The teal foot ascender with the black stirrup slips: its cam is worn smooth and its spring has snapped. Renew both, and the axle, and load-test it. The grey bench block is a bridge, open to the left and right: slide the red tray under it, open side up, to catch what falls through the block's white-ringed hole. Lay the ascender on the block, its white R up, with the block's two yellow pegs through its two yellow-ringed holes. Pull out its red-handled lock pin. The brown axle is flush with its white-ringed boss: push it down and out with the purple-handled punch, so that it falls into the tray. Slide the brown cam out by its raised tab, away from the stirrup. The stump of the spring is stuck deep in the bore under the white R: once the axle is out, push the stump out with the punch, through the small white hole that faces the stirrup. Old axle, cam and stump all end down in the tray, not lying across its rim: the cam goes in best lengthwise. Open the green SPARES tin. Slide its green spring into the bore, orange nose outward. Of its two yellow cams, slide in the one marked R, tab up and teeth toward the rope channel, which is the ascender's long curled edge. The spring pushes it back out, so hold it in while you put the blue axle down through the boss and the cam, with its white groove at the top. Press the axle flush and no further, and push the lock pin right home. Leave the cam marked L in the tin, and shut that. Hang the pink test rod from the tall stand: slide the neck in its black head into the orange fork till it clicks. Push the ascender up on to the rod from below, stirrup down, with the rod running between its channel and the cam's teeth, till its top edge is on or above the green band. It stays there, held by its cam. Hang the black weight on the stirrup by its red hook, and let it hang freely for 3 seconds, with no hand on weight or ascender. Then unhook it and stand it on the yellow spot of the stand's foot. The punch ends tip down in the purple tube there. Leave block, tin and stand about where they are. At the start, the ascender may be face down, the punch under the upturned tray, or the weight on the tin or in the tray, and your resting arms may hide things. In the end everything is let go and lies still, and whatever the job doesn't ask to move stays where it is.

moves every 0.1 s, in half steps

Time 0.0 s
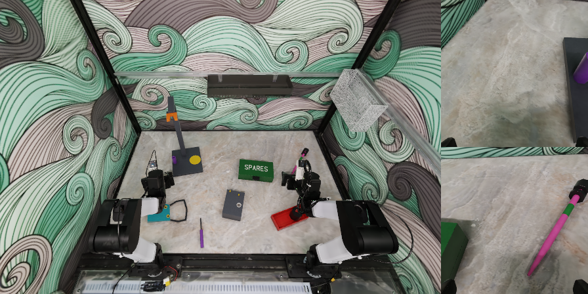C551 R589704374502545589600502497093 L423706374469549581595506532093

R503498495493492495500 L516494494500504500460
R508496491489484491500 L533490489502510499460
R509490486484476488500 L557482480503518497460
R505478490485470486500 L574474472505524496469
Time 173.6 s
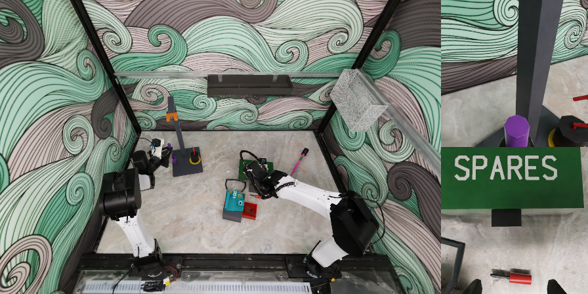C551 R545702357509585552599498486053 L438688403546514588589499454013

R490492538513498502500 L504466499510504502490
R491498532510498502500 L506466498510504502490
R491506529507498502500 L504466499510504502490
R492506528505498503500 L504466499511504501490
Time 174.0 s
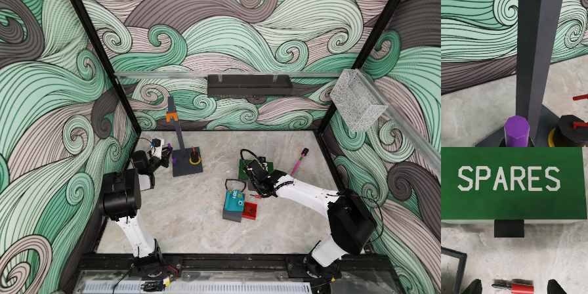C551 R545702359509584554599498486053 L438688403545515588589499454013

R494504524505500503500 L504466499511504501490
R493500519505500503500 L506466500511504501490
R492498515 L506466500511504501490
R493498514 L506466500511504501490
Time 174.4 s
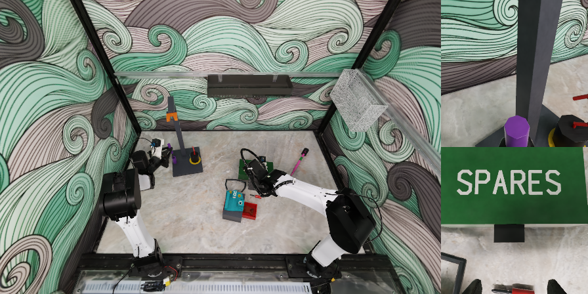C551 R545703360509583555599498486053 L438688403545515588589499454013

R493498514 L504466499511504501490
R493500514 L506466500510504499490
R494500511 L506468500510504499490
R495498510 L506468500510504499490
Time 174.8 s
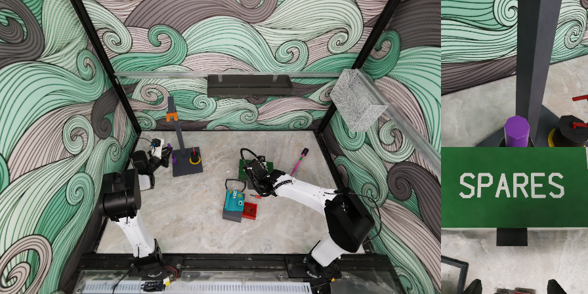C551 R545703362509583556599499486053 L438688403545515588589499454013

R497496505 L506470500510504499490
R498496504 L504472502508504501490
L504476502508504501490
L503482503507502502490
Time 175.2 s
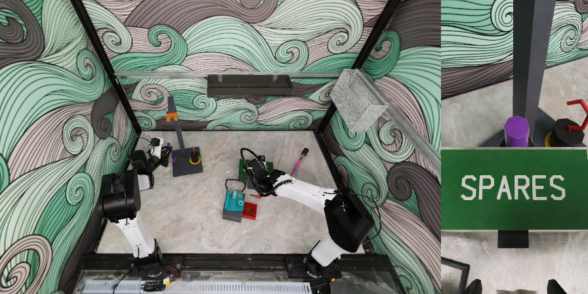C551 R545703362508582556599499486053 L439685402548513587588499452013

L500488506507500502490
L491492511507494505490
L489492512507492505490
L488492511507492505490
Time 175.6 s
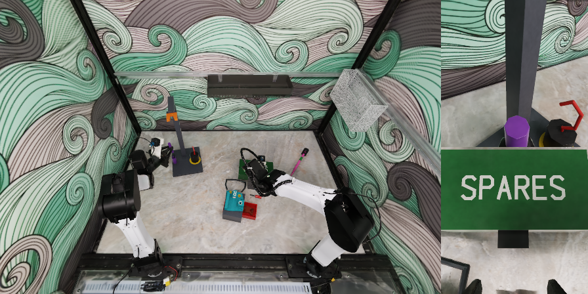C551 R545703362508582556599499486053 L440685401550512586587498450013

L488492511507492505490
L491496511504494505490
L494498508503496503490
L497500505
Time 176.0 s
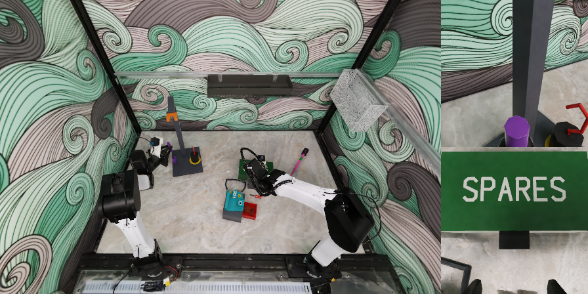C551 R544702362508582556599500486053 L439684402547511588588500453013

L498498504
hold
hold
hold
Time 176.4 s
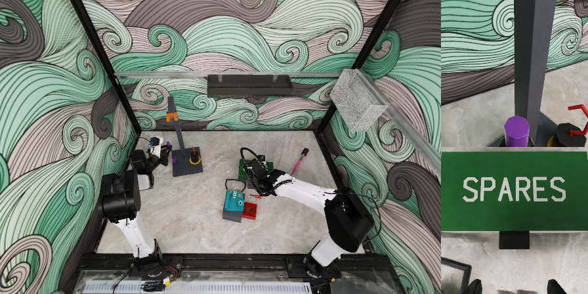C551 R544702362508582556599500486053 L438684402547511588588501453013

hold
L501504502
L503506500
L503506500
L502506499
L502506499
